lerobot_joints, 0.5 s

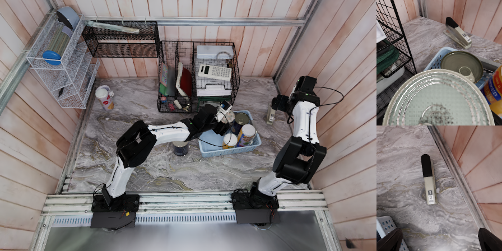R joints -24 89 79 -46 1 0, 363 -470 198, 50 -25 -83, -43 -90 1, 86. L joints -54 122 86 10 1 0, 352 -192 135, 52 -73 -44, -82 -58 0, 83. Camera -189 0 948, 53 -2 -85, -2 -100 1
{"right_j1.pos": -24.0, "right_j2.pos": 88.8, "right_j3.pos": 78.9, "right_j4.pos": -46.1, "right_j5.pos": 1.4, "right_j6.pos": 0.2, "right_grip.pos": 99, "left_j1.pos": -54.1, "left_j2.pos": 122.5, "left_j3.pos": 85.6, "left_j4.pos": 10.3, "left_j5.pos": 0.5, "left_j6.pos": -0.4, "left_grip.pos": 96}

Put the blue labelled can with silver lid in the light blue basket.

{"right_j1.pos": -24.0, "right_j2.pos": 88.8, "right_j3.pos": 78.9, "right_j4.pos": -46.1, "right_j5.pos": 1.4, "right_j6.pos": 0.2, "right_grip.pos": 100, "left_j1.pos": -54.1, "left_j2.pos": 127.1, "left_j3.pos": 84.6, "left_j4.pos": 13.3, "left_j5.pos": 0.9, "left_j6.pos": -0.3, "left_grip.pos": 78}
